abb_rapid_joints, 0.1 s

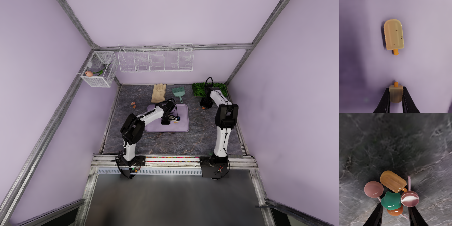R joints 1 137 111 -65 0 28, 459 -299 13, -1 1 -100, -47 -88 0, 39. L joints -38 121 86 -50 3 53, 316 44 17, 0 -9 -100, -100 2 0, 15. Camera 0 0 850, 44 3 -90, 1 -100 -3
T_ROB_R: MoveAbsJ [0.9,136.7,111.2,-65.0,0.2,27.6], vmax, fine, tool0;
T_ROB_R: g_MoveTo 38.6;
T_ROB_L: MoveAbsJ [-38.1,121.1,86.0,-50.3,3.2,52.9], vmax, fine, tool0;
T_ROB_L: g_MoveTo 15.1;

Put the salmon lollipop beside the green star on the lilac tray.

T_ROB_R: MoveAbsJ [0.9,138.5,110.2,-64.7,0.1,26.6], vmax, fine, tool0;
T_ROB_R: g_MoveTo 39.2;
T_ROB_L: MoveAbsJ [-38.2,123.4,85.9,-50.0,2.9,52.3], vmax, fine, tool0;
T_ROB_L: g_MoveTo 8.4;
